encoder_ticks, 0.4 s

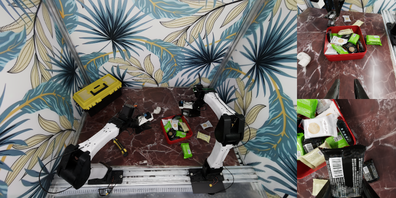R joints 2 107 93 -71 -9 -71, 370 -259 121, 5 15 -99, 97 -26 1, 43. L joints -29 77 51 -21 41 35, 251 42 173, 12 -83 -55, -99 -16 2, 22. Camera -109 70 895, 62 -3 -78, -2 -100 2
2076,3271,3105,1245,1951,1235,43,1722,2925,2630,1814,2516,2448,22

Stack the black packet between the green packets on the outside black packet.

1973,3418,3281,1162,1936,980,41,1722,2925,2630,1814,2516,2448,22
